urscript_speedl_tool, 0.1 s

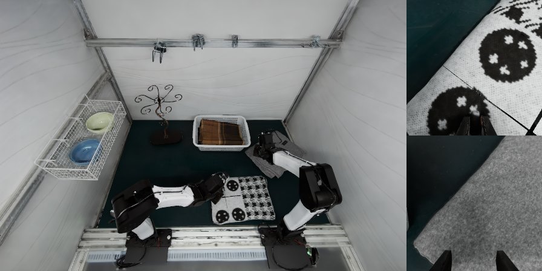R 349 805 557, 19 76 63, 96 -1 -28, 43. L 85 836 335, 46 77 44, 68 1 -73, 9. Camera 893, 1 77 64, 100 -1 0

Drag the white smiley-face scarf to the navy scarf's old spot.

speedl(in_tool([0.000, 0.000, 0.000, 0.00, 0.00, 0.00]), a=5) # right
rq_move(129) # right
speedl(in_tool([-0.107, -0.121, -0.090, -0.02, 0.02, -0.04]), a=5) # left
rq_move(255) # left
